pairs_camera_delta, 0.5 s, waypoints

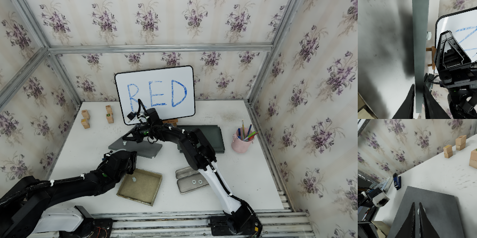R -272 93 921, -95 29 8, -2 -34 94, 5. L -213 171 878, 20 -27 94, 13 -94 -30, 13. Camera 863, 0 -65 -76

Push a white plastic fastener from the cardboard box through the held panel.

R: position x=+2 y=+48 z=+23 rotation rx=-5.8 ry=+3.1 rz=-3.8 grip=-1 | L: position x=+0 y=+0 z=+0 grip=-13
